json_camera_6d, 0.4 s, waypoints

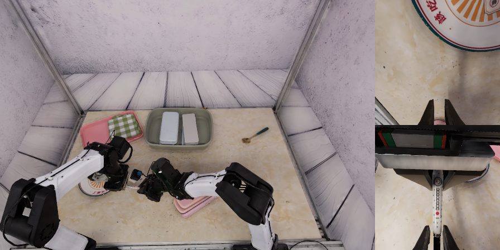R -187 257 838, -81 30 51, 13 -75 65, 14. L -261 248 843, 6 66 74, 13 -75 65, 12. Camera 890, -1 -65 -76
{"right": {"position": [-0.187, 0.257, 0.838], "rotation": [-0.575, -0.591, -0.566, 0.135, -0.750, 0.647], "gripper": 0.014}, "left": {"position": [-0.261, 0.248, 0.843], "rotation": [-0.990, -0.053, 0.131, 0.127, -0.745, 0.655], "gripper": 0.012}}

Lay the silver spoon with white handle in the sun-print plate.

{"right": {"position": [-0.187, 0.257, 0.837], "rotation": [-0.576, -0.584, -0.573, 0.126, -0.755, 0.643], "gripper": 0.034}, "left": {"position": [-0.260, 0.247, 0.843], "rotation": [-0.990, -0.053, 0.131, 0.126, -0.749, 0.650], "gripper": 0.000}}
